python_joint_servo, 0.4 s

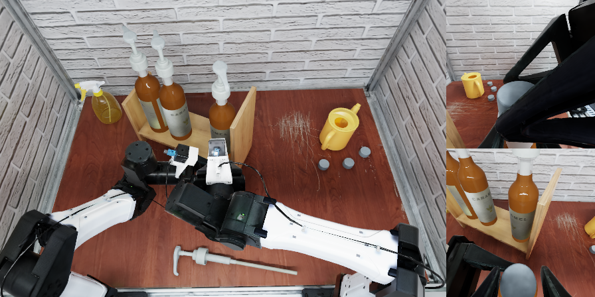R joints 70 91 85 -47 57 47, 266 -3 291, 89 1 -45, 2 -100 2, 42. L joints -25 90 43 47 68 1, 267 4 250, -6 -100 0, -100 6 0, 29. Camera -49 -22 892, 52 2 -86, -2 -100 -3
right.servo_j([1.222, 1.595, 1.484, -0.822, 0.994, 0.828])
right.gripper.move(0.042)
left.servo_j([-0.441, 1.578, 0.742, 0.820, 1.180, 0.021])
left.gripper.move(0.029)

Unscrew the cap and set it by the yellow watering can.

right.servo_j([1.223, 1.592, 1.480, -0.809, 0.987, 0.826])
right.gripper.move(0.000)
left.servo_j([-0.443, 1.578, 0.742, 0.820, 1.178, 0.021])
left.gripper.move(0.000)
